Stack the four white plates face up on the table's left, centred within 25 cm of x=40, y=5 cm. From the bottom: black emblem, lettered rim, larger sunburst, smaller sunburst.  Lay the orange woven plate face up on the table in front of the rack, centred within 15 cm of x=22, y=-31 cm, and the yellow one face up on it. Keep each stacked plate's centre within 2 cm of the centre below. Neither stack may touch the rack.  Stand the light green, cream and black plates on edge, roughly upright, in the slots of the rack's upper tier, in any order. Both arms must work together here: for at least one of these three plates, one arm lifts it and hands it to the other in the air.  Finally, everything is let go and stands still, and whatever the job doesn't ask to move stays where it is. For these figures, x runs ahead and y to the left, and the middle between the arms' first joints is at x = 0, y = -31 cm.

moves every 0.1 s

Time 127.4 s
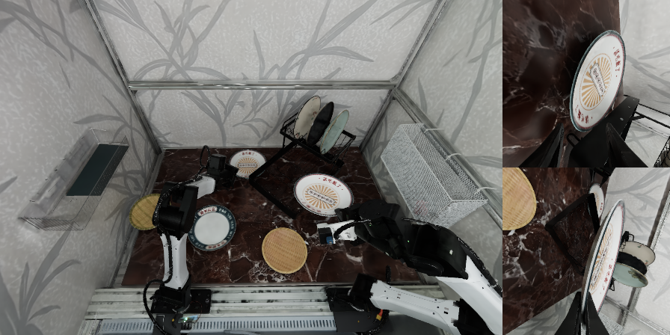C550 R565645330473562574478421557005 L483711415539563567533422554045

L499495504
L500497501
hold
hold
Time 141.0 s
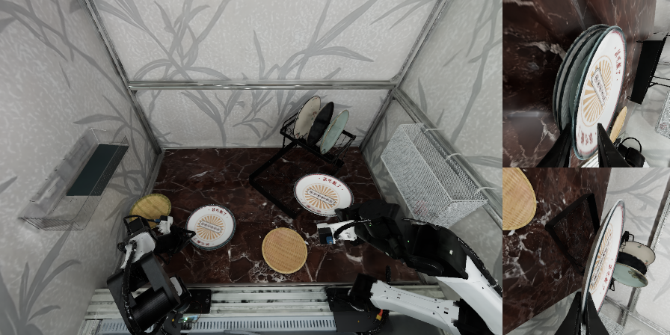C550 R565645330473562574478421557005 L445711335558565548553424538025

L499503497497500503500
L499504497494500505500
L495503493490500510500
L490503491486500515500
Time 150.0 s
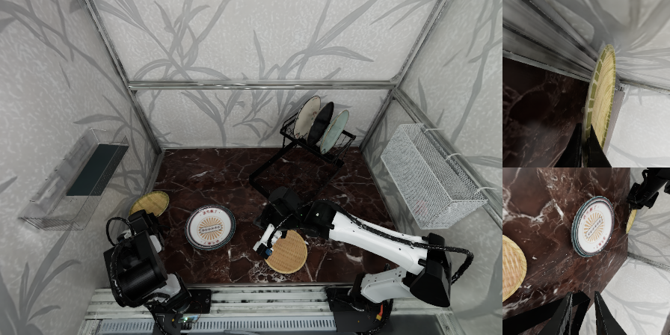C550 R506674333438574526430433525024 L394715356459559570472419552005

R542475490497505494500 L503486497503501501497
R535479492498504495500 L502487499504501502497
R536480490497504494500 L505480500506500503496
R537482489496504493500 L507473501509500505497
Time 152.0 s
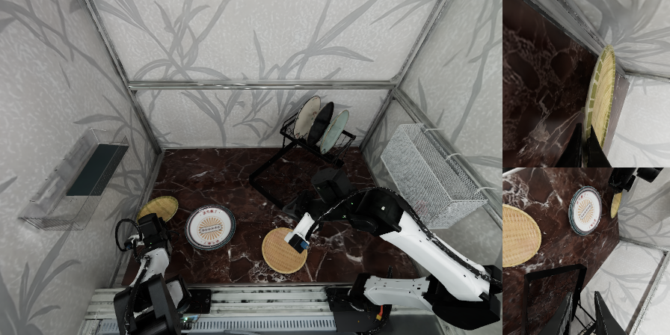C550 R526647329439572533434430528024 L406711349461562568473422556005

R510502494498500497500 L488457519520498508497
R510505494497500496500 L488459519519498508497
R510506494497500496500 L489462518517499508497
R509506494497500496500 L491466516515499507497
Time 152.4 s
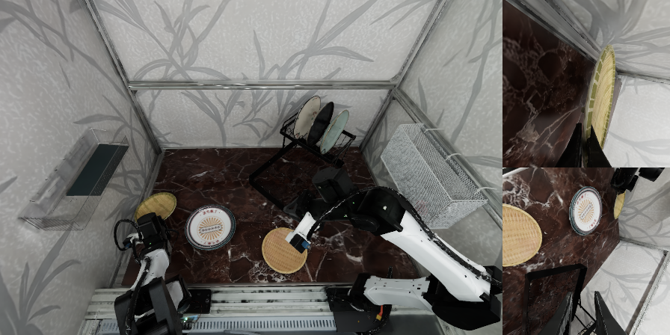C550 R527647329439572532434431529024 L405707350459557571474418551005

R508504495498501497500 L492471515513500506497
R506502496 L494474513512500506497
R504500498 L495478511510500505497
L496483509508500504497
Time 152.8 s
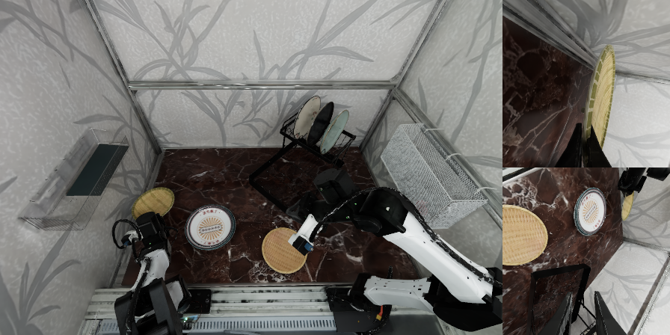C550 R529647328440574531432433530024 L404703352457550575476414545005

L497488506505500503497
L498492504503500502497
L499496502
hold
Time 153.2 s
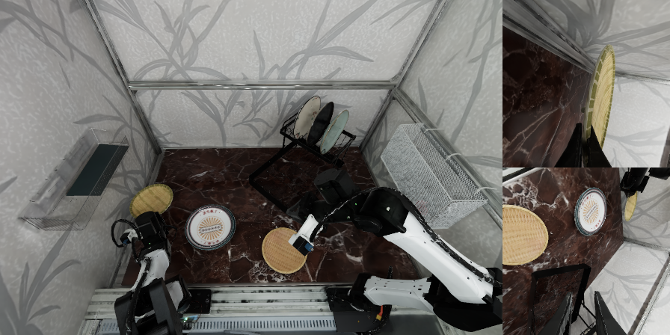C550 R529647328441574531432433530024 L403701354456547577478412541005

hold
hold
hold
hold
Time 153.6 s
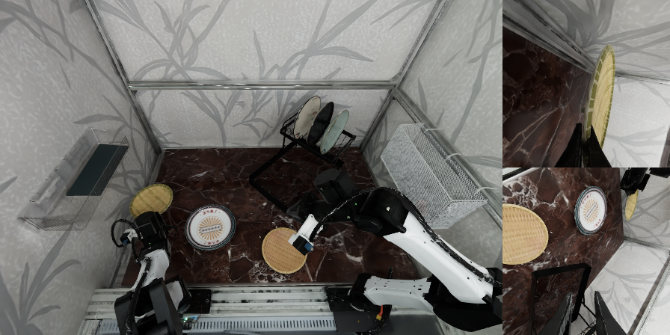C550 R529647328441574532432433530024 L403701354456546577478411541005

hold
L505499500500503500497
L511498500499507500497
L524497500499514500497
L536498499497522499497
L546501498495527499497
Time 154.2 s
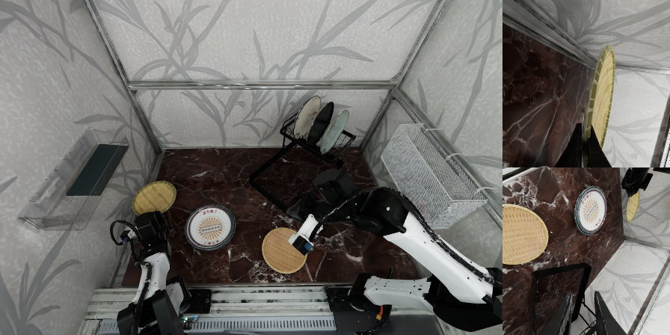C550 R529647328441574532432433531024 L408696354463543582484410540005

L552505497493530498497
L555508496492532498497
L555508495492532497497
L555507493493532498497
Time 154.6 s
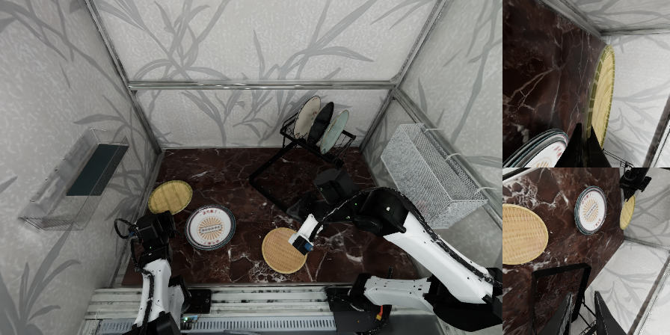C550 R529647328441574532432433530024 L421695354485546588495411546005

L556506492494532498497
L557506491494533498497
L557506489495532498497
L557506488495532498497
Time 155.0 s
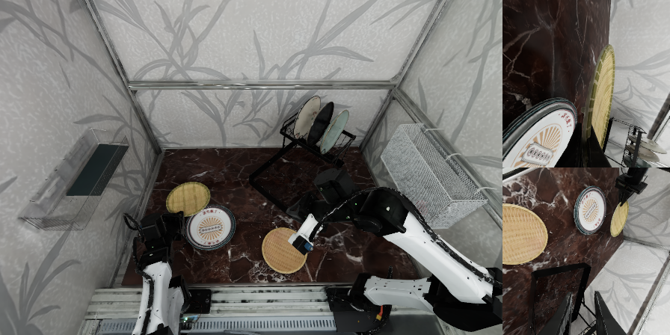C550 R529647328441574532433433530024 L433695353507548587507412548005

L557506486496532498497
L556506485496532498497
L556507483497532498497
L556507482497531498497
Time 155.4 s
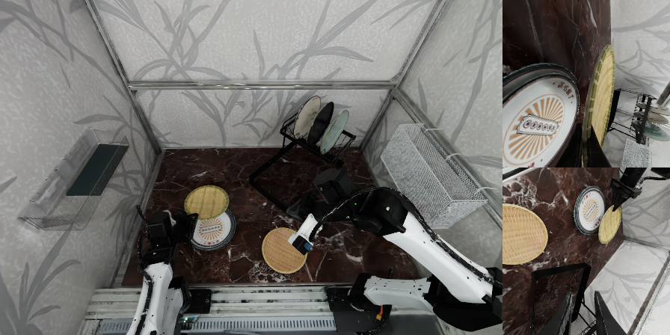C550 R529647328441574532432433530024 L449695350530549581521413545005

L556508481497531497497
L555508480497531497497
L554507480498530498497
L553505480499530498497
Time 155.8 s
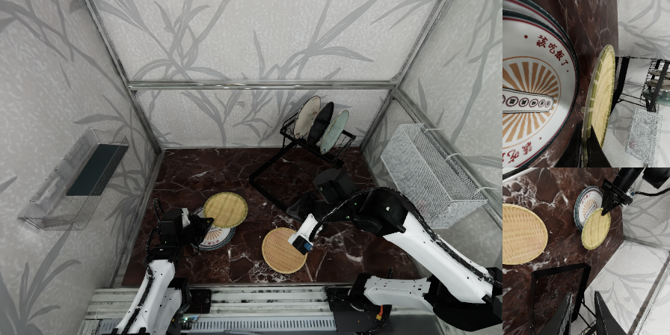C550 R529647328441574532432433530024 L466698346554551566534414539005

L553502480500530498497
L538499486501522497497
L537498486502521497497
L540498484502522497497
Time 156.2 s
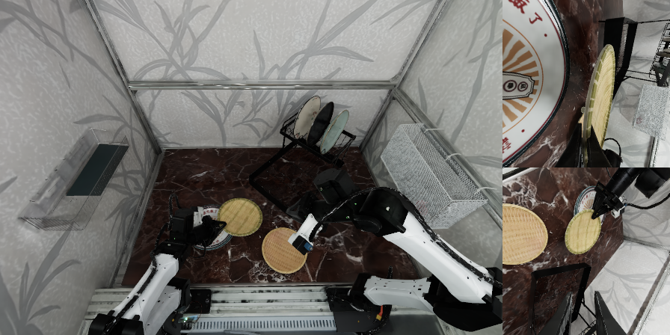C550 R529647328441574532432433530024 L478699342567551553541414530005

L535499485501520497497
L539500483501522497497
L541500483501522497497
L537499484501520498497
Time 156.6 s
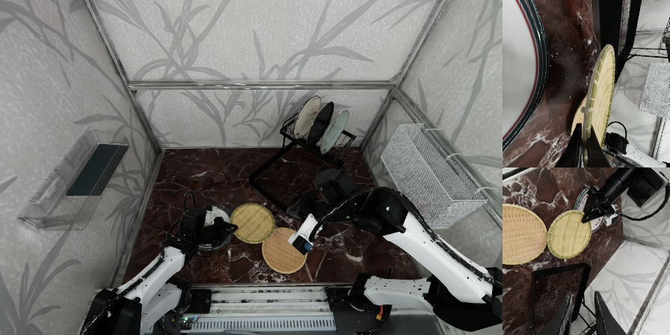C550 R529647328441574532432433530024 L490701339576551540547414522005

L539499482501521497497
L539499481501521497497
L536500482501520497497
L539502479500522497497
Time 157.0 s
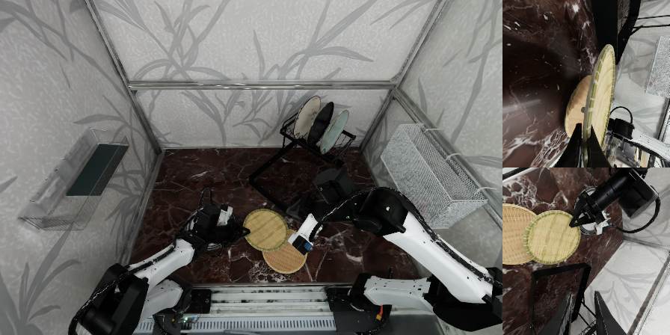C550 R529647328441574532432433530024 L501702335582551526550414512005

L540501479500522497497
L537501479500521497497
L538503477500522497497
L535505478500521497497
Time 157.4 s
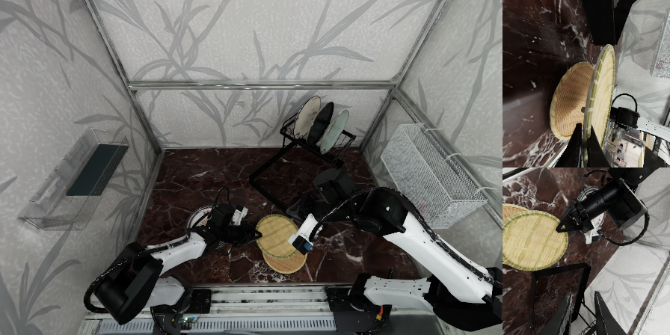C550 R529647328441574532432433530024 L513703332585551513551414502005

L532506479499519498497
L521511482499515498497
L511514486499510498497
L505517489499508498497
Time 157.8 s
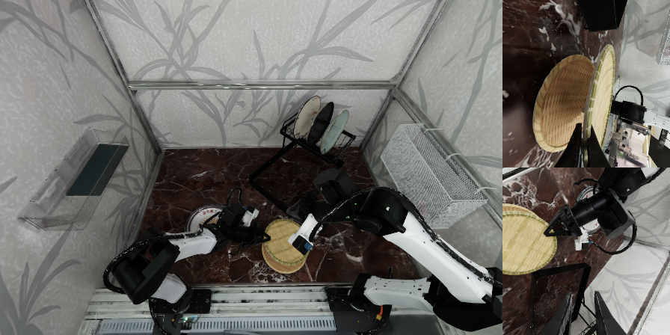C550 R529647328441574532432433530024 L520706330586551505551414496005

L503518488498507498497
L501517487498506498497
L500517484497506499497
L499517483497506499497
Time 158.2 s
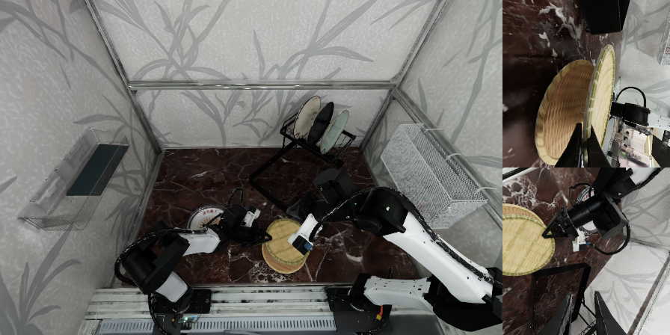C550 R529647328441574532432433530024 L521709332587549506549413493005

L498518483496506500497
L497519484496506500497
L497517483496506501497
L496514483496506501497
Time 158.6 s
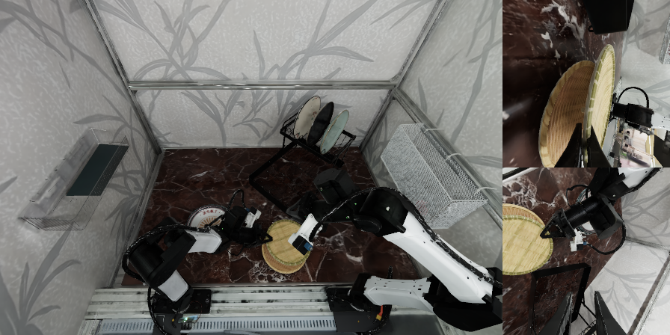C550 R529647328441574532432433530024 L522711332587549506549413493005

L496511482495506501497
L495511482495505501497
L495512482495505501497
L495512482495505501497
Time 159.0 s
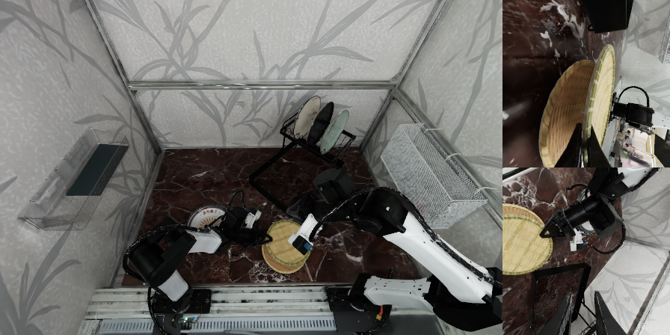C550 R529647328441574532432433530024 L522712331587548505549413492005

L496510484495505501497
L498506489496504500497
L499502494498503500497
L499502496
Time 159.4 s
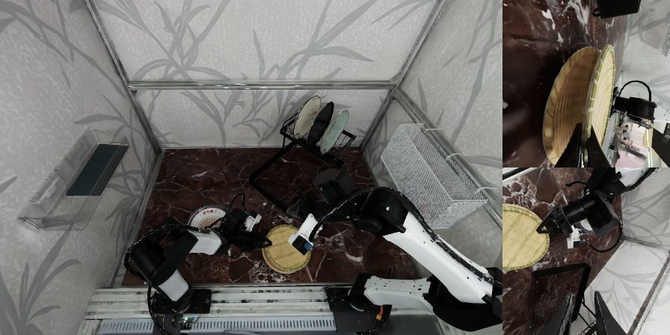C550 R529647328441574532432433530024 L521713328588548500548413493005

L499502498
L498502499
L498502499
L498503499
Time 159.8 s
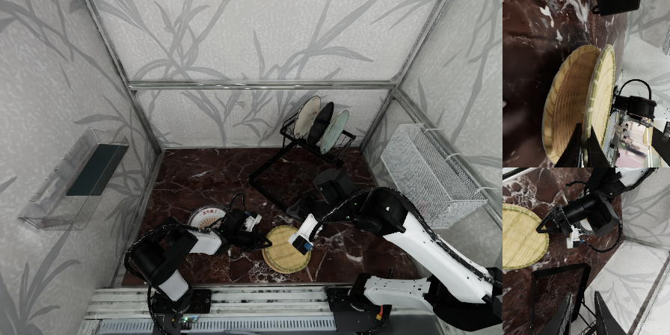C550 R529647328441574532432433530024 L521713328588548500548413492005

L499502500
hold
hold
hold
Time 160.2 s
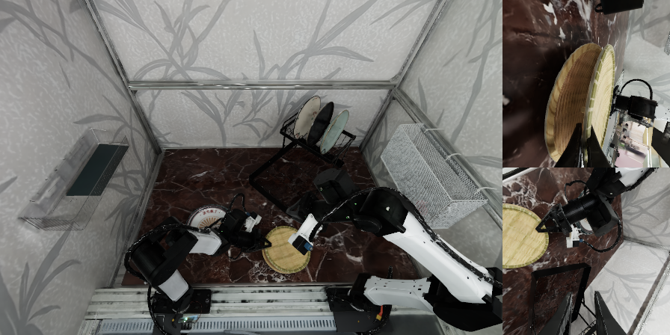C550 R529647328441574532432433530024 L521714327587549499549413493005

hold
hold
L500499501500499500522
L500499501500499500522
L500500501500499500516
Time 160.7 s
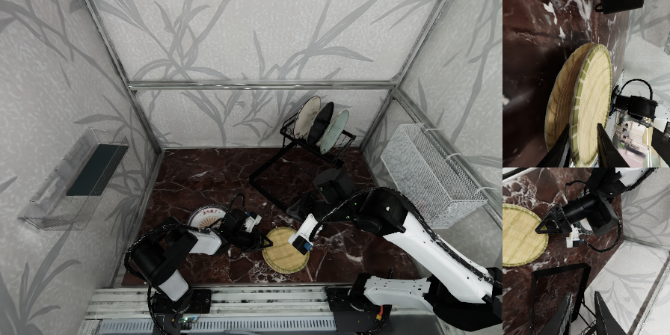C550 R529647328441574532432433530024 L521714327587549499549413493025

hold
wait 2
L500500501500499503500
L500501501500499507500
L500502501500499515500
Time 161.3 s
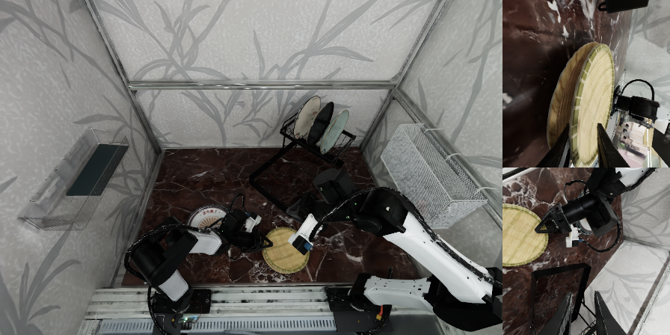C550 R529647328441574532432433530024 L521715327586552499552414494025

L501501502500499521500
L492499502501499523500
L479501499500499524500
L465497496499499522500
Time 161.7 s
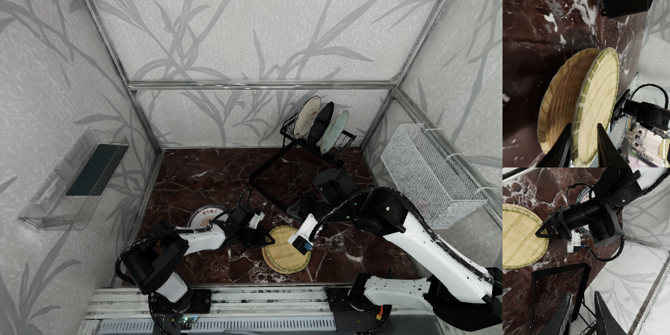C550 R529647328441574532433433530024 L521712328576565500564424493025

L459489495498499520500
L464469495499500514500
L470453497499500510500
L478466495498501508500
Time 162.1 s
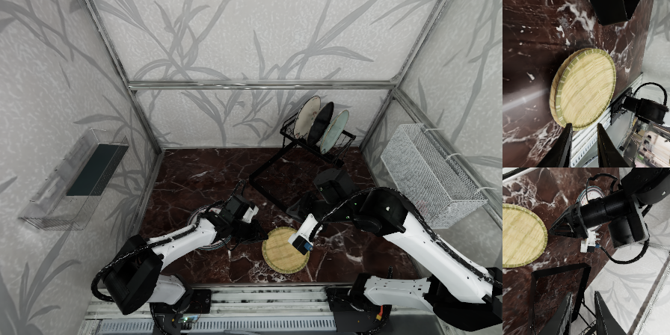C550 R529647328441574532433433530024 L515701329571570502570429492025

L482488492496501508500
L484509489494501509500
L486513490494500508500
L489509493496500506500
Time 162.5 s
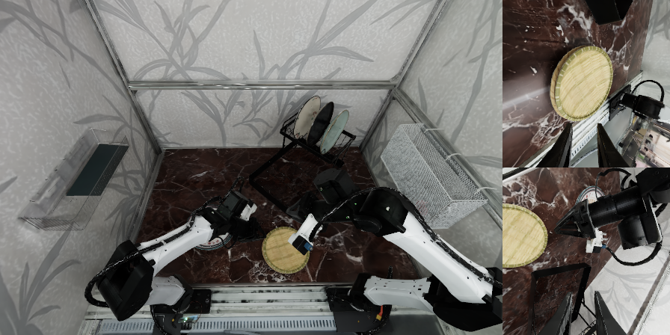C550 R529647328441574532432433530024 L512696328569572501572431492025

L491508495497500505500
L493506497498500504500
L495504498499500503500
L497503500
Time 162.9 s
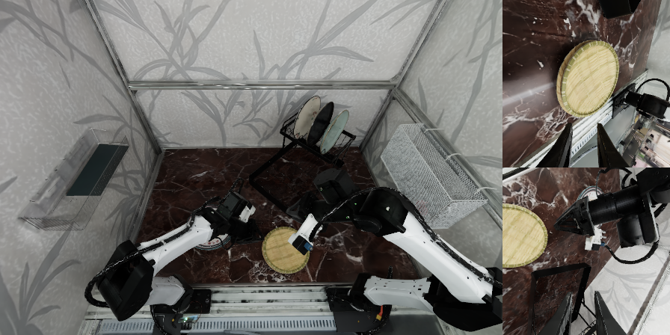C550 R529647328441574532433433530024 L510698327567574498574433493025

L498501501
hold
hold
hold
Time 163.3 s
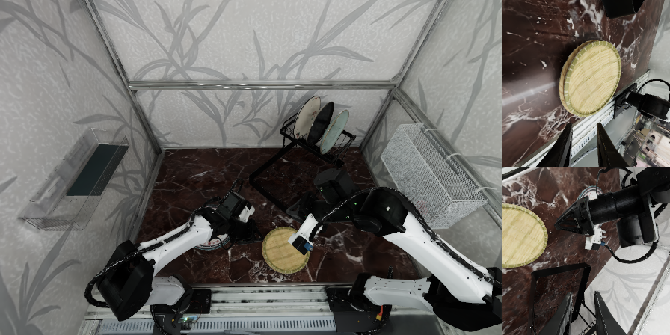C550 R529647328441574532433433530024 L510698327566575499575434493025

hold
hold
hold
hold
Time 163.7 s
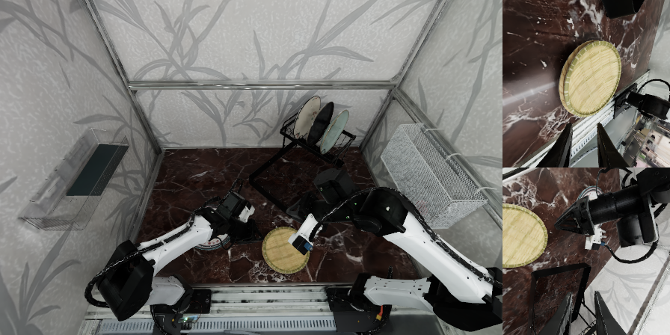C550 R529647328441574532432433530024 L510698327566575499575434493025

hold
hold
hold
hold
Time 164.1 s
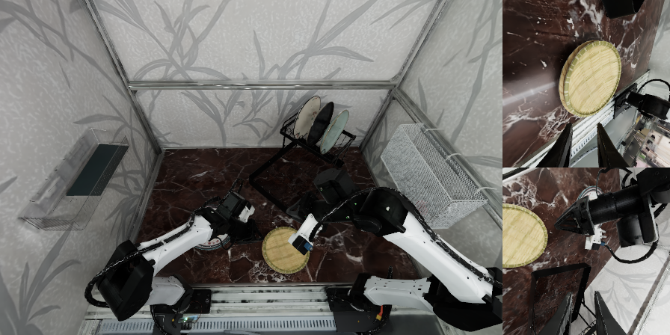C550 R529647328441574532433433530024 L510698327566575499575434493025

hold
hold
hold
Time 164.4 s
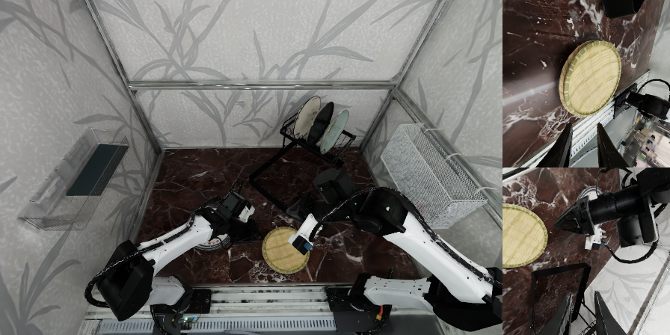C550 R529647328441574532433433530024 L510698327566575499575434493025

hold
hold
hold
hold
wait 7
done
